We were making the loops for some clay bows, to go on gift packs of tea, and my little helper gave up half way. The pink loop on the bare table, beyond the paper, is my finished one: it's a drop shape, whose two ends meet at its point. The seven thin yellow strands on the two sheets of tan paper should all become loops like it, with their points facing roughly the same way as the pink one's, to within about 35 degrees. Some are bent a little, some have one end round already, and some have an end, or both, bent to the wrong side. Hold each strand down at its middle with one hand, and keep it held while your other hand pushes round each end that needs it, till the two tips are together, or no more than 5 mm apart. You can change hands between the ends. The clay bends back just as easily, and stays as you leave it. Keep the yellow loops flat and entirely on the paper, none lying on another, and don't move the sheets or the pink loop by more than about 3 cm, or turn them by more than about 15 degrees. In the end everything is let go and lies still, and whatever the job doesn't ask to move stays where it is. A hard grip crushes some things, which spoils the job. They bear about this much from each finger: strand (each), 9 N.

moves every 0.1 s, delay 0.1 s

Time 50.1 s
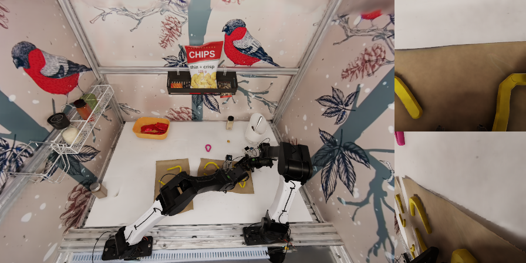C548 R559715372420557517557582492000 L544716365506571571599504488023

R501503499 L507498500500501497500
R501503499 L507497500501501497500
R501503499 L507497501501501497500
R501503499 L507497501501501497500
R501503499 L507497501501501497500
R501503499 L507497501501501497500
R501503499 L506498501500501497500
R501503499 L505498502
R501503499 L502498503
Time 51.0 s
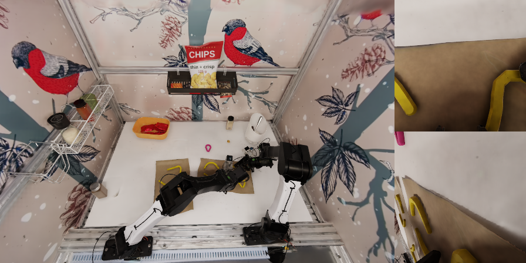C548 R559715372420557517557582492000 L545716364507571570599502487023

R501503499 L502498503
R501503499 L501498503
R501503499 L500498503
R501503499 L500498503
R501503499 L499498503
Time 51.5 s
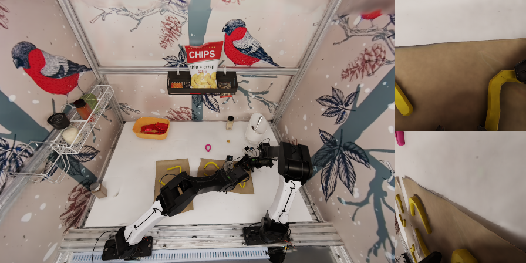C548 R559715372420557517557582492000 L546716364509571570599501487023

R501503499 L499498503
R501503499 L500498502
R501503499
R501503499
R501503499
R501503499
R501503499
R501503499 L499500500501500500537
R501503499 L499500500501500500537
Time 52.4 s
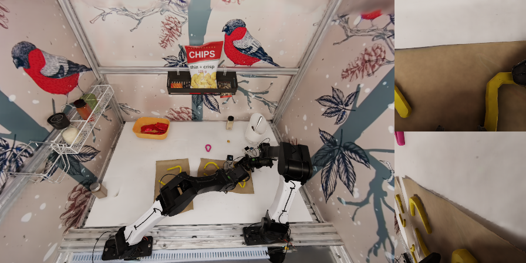C548 R559715372420557517557582492000 L546716364509571570599500487032

R501503499 L499501500501500500519
R501503499 L498501500
R501503499 L497502500
R501503499 L497502500
R501503499 L497502499
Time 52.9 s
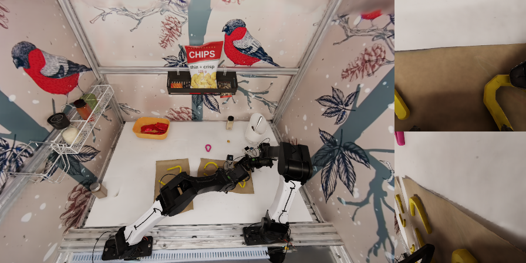C548 R559715372420557517557582492000 L547716364510570571599499487059

R501503499 L498501499
R501503499
R501503499
R501503499
R501503499
R501503499
R501503499
R501503499
R501503499
R501503499
R501503499
R501503499
R500488499 L499497500499500501460
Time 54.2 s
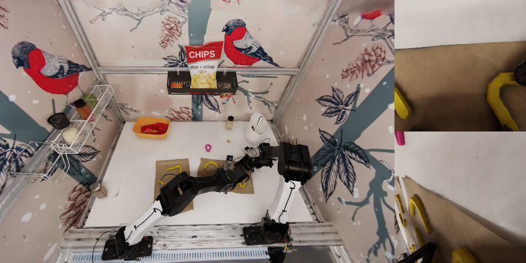C548 R559715372420557517557582492000 L546716364509570571599500487059

R499473499 L500496500499500501460
R498465500 L501495500499500500460
R499453501 L503477499499501499480
R501443504503501500500 L504459499499501498495
R504449502506502497500 L507451500498502493500
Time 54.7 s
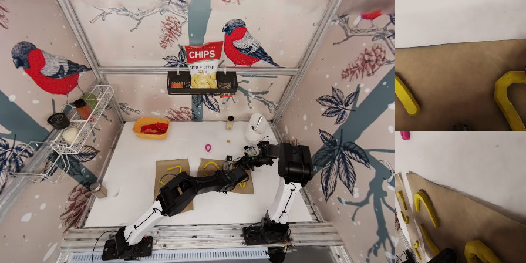C548 R558710372421559515558581491000 L544716364506570571599504488000

R505459497508503493500 L510450502497503488500
R506474490509505488500 L511466502491505484500
R507486485509506483500 L511485504486506482500
R509492487510507480500 L510499505482507481500
R512493492512508478500 L512504503480507480500
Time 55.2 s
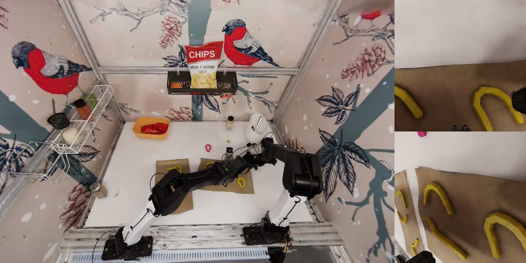C548 R559702367429567521568573494000 L546702365518573566598490484000

R514493496514509478500 L517509501479508479500
R515493498514509477500 L521510500479508478500
R514493500514509477500 L524505501480509476500
R514492501514510477500 L526500502480509475500
R515492501514510477500 L526500503480509475500
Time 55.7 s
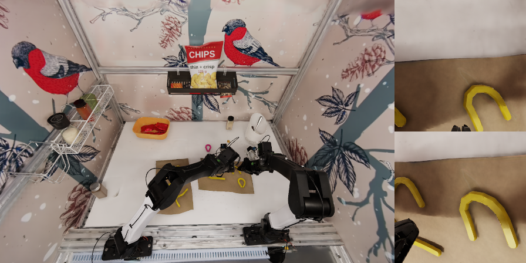C548 R561705361452581532585552496000 L548705367537580546593466484000

R515491502514511477500 L526501503480509475500
R516490504515511477500 L527504503480510475500
R516489505515512477500 L526508502479510476500
R517488506515512477500 L525509502479510477500
R516487508516513478500 L524506503479510477500
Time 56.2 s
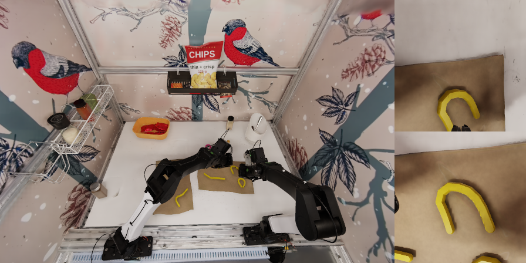C548 R564707357478587544596526496000 L553704369560575526580441489000

R516490507514513477500 L524503503479510476500
R516492507513513477500 L523502503479510476500
R516490509511511483500 L520507502484509482500
R515489509509509490500 L518512500490507487500
R514489509508508495500 L514511497494506492500
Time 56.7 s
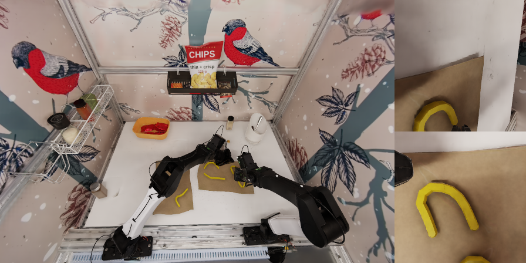C548 R567709356504585552600501491000 L559705372577564508564423498000

R509489508507505498500 L511512496496504494500
R506489507506504500500 L509511497497504495500
R504489507505503500500 L508513497497503496500
R503489506505502501500 L507517497496503497500
R502490505504502501500 L506521496496503497500
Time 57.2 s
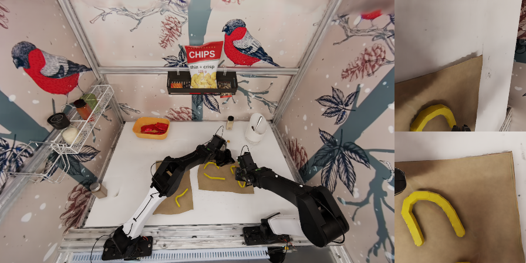C548 R569708357510583555599497487000 L560706372579562505562421499000

R501492504503501501500 L505522496496503497500
R500496503 L505519496496503497500
R500499502 L505518495496503497500
R500498502 L505518495496503498500
R500498502 L504518495496503498500
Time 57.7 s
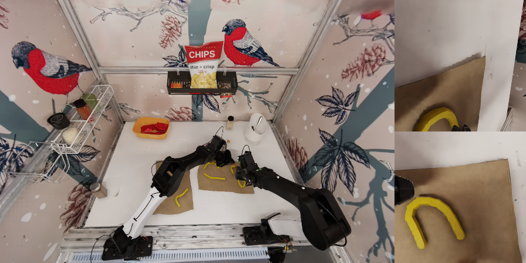C548 R569706358510582557599498486000 L560707372579561505561421499000

R499499502 L504518495496503498500
R499499502 L504518495496503498500
R499499501 L503515495497503499500
L503508497498502499500
L503498500
